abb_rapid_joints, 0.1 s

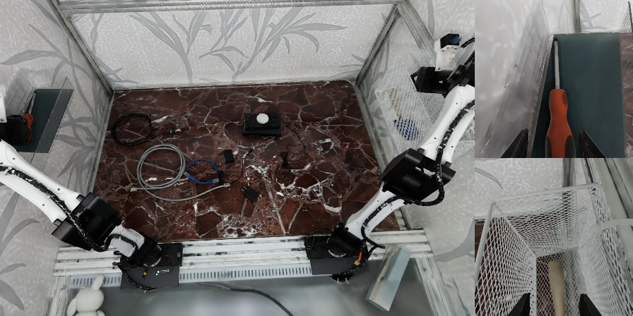R joints -39 109 128 -65 -28 -23, 416 -543 344, 76 -3 -65, -8 -100 -5, 39. L joints 56 89 114 -68 29 43, 277 570 393, 76 26 -60, 12 -96 -25, 40. Camera -144 20 939, 47 -1 -88, -4 -100 -1
T_ROB_R: MoveAbsJ [-39.5,109.5,128.0,-65.5,-27.8,-22.8], vmax, fine, tool0;
T_ROB_R: g_MoveTo 39.3;
T_ROB_L: MoveAbsJ [56.4,89.3,114.5,-68.3,29.3,43.2], vmax, fine, tool0;
T_ROB_L: g_MoveTo 40.4;

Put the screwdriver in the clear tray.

T_ROB_R: MoveAbsJ [-39.8,101.4,121.9,-50.0,-32.9,-16.3], vmax, fine, tool0;
T_ROB_R: g_MoveTo 40.3;
T_ROB_L: MoveAbsJ [57.5,85.8,112.2,-62.6,35.8,39.2], vmax, fine, tool0;
T_ROB_L: g_MoveTo 40.7;
